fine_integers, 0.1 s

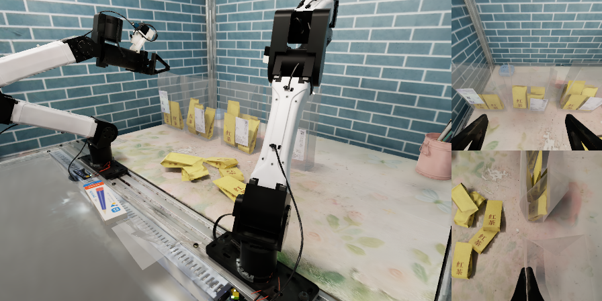R 390 -80 230, -2 55 -83, 100 0 -3, 1. L 235 301 292, 96 1 -27, 1 -100 0, 88. Camera -292 -502 377, 67 63 -39, 68 -73 0
39003,-7952,22976,-18914,-18705,-5400,144,23465,30051,29154,-24982,-106,-18989,8850

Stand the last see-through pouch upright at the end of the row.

39267,-7201,22852,-18773,-18548,-5881,0,23464,30051,29141,-24981,-103,-18987,8858
